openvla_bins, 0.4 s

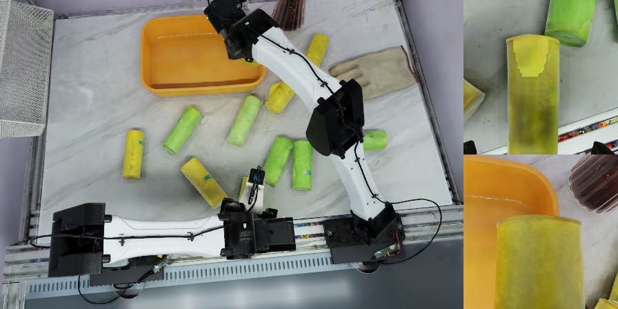R 51 -297 901, 18 -32 93, 96 -13 -23, 43. L 42 132 804, 12 -14 98, 97 21 -9, 77. Camera 909, -1 -30 -95

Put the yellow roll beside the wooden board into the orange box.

120 121 156 128 128 128 0 129 121 150 128 127 126 211
